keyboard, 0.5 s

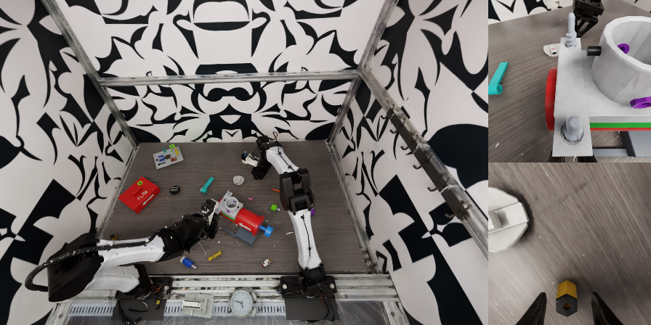R 53 892 632, -22 96 15, 52 -1 86, 42. L -128 821 377, 45 51 73, 86 -1 -52, 10. Camera 921, -2 78 62, 100 2 0

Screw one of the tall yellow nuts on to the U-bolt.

R> x5 L> x10
